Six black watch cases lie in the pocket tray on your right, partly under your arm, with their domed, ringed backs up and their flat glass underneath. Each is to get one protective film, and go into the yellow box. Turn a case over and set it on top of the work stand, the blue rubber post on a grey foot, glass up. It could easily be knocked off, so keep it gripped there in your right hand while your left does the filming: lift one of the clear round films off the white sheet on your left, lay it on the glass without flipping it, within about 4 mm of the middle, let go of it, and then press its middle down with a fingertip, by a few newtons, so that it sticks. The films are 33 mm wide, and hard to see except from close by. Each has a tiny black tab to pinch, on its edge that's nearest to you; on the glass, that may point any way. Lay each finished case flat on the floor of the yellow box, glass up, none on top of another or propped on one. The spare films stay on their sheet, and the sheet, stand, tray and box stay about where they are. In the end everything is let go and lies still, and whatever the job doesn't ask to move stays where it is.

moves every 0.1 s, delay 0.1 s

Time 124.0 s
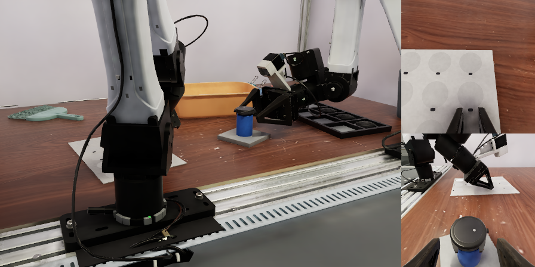C518 R529550439415518451450503587065 L472560430462568562584498554017

R491497496 L499489508506500501500
R494497498 L499490507505500501500
R496496500 L499490507505500501500
R497496501 L499491506504501501500
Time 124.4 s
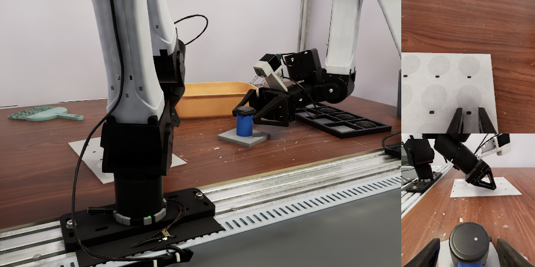C518 R527551438415518450450503587065 L472559431462567564584497554017

R498496501 L499493505503501501500
R498496500 L500494503
R498497500 L499497502
R499497500
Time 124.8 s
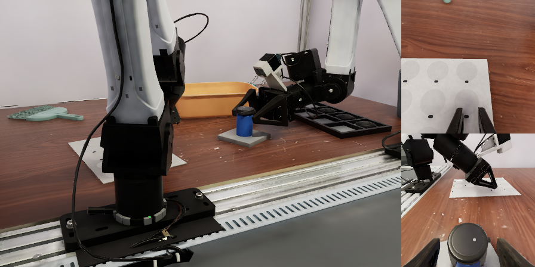C518 R527550438415518451451503587065 L472557432462565566585496553017

R499498499
hold
hold
hold
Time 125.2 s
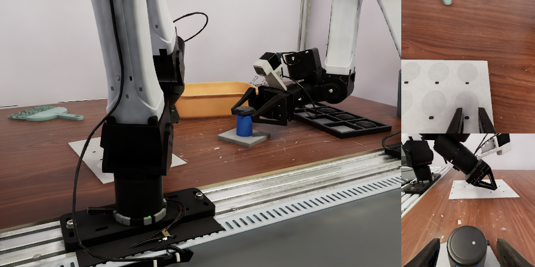C518 R526550438414517451451501587065 L472557433461564566585496553017

hold
hold
R501501500499500500494 L500503499
R501501500499500500494 L500506498498500500500
R501501500499500499488 L500508497497500500500
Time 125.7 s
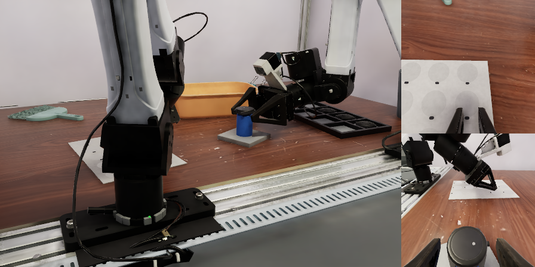C518 R526550438414517451451501587062 L472557433461564566584496553017

R501500500500500500488 L500511495495500500500
R501500500500500500488 L500512495495500500500
R501500500500500500488 L500512495495500500500
R501500500500500500488 L500512495495500500500
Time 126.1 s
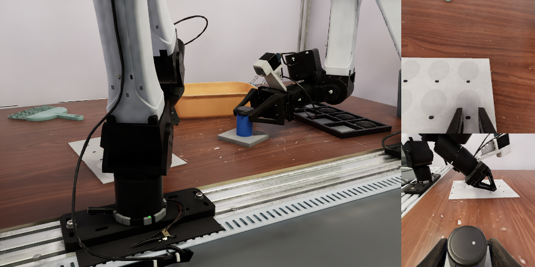C518 R526550438414517451451502587045 L471559432461566565584497554017

R501500500500500500488 L500511495496500500500
R501500500500500500488 L500508496497500500500
R500500500500500500488 L500506497
R500500499500500500494 L500505497
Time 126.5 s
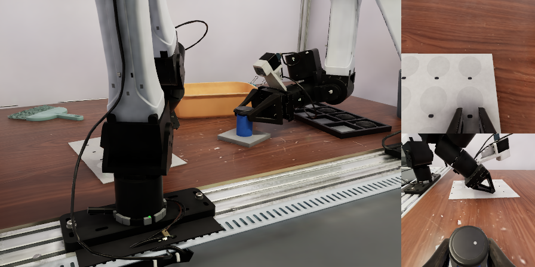C518 R526550438414517451451502587039 L471561431461567563584499554017

R500500499500500500494 L500505497
R500500500500500500494 L500505497
R500500500500500500504 L500505497
L500503498
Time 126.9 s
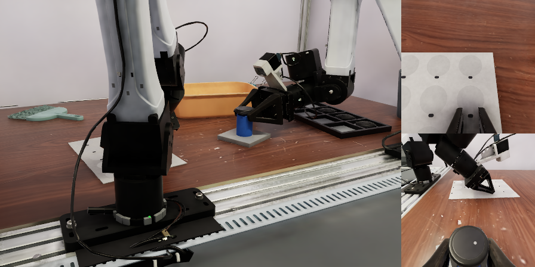C518 R526550438414516451451502587039 L471561431461568562584500554017

hold
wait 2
R500501500500500500506 L500501500500500500495
R500502500 L500500500500500500495
L501501500500500500494
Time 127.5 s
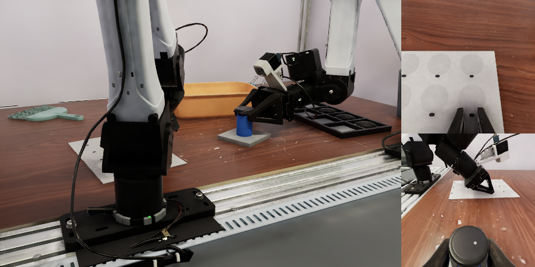C518 R526550438414516451451502587039 L471562431460568562584500554014

L502501500500500499495
L502500500500500499495
L502500500500501499495
L502500500500501499495
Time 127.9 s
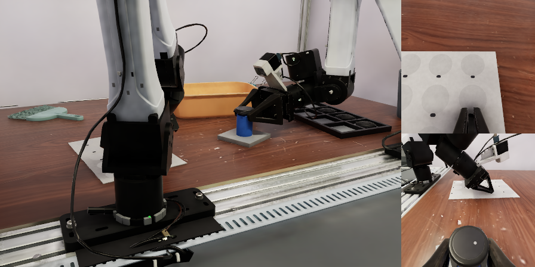C518 R526550438414516451451501587039 L471562431460567562584500554007

L502501500500501499495
L501498501500501499495
L501495501500501500506
L500493502
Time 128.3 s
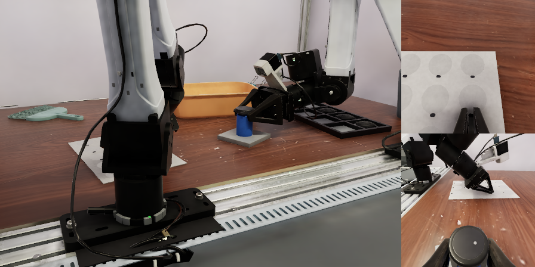C518 R526550438414516451451501587039 L471562431460568562584500554007

L500491502
L498489503
L497487505
L497487506
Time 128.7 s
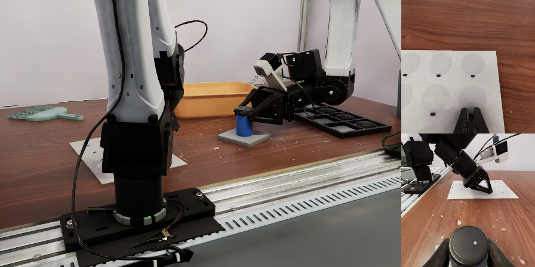C518 R526550438414516451451501587039 L471561430462569562585500553007

L497488507
L497478509507499501500
L497467512512499500500
L507457512514505500500
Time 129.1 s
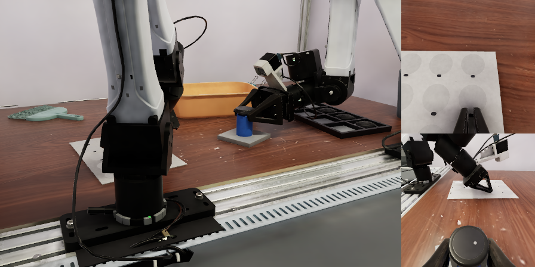C518 R526550438414516451451501587039 L472559430462568562585499553007

L517455510513511500500
L528464504507518502500
L536474500501522503500
L540481497497525504500
